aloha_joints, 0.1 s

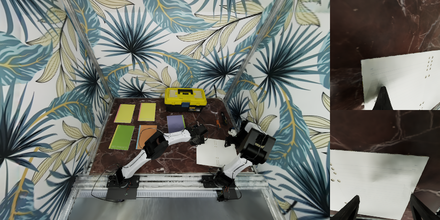R joints -35 100 64 -63 -2 -29, 219 -446 36, -12 13 -98, -11 -99 -12, 79. L joints -63 141 116 -35 5 -60, 260 -228 16, 14 -48 -87, -11 -88 46, 0. Camera -137 46 906, 63 -1 -78, 0 -100 1
[-1.095, 2.468, 2.029, -0.614, 0.084, -1.043, 0.00, -0.611, 1.749, 1.112, -1.097, -0.042, -0.508, 0.83]

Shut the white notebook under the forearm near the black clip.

[-1.090, 2.466, 2.018, -0.637, 0.112, -1.025, 0.00, -0.725, 1.729, 1.106, -1.049, -0.087, -0.689, 0.85]
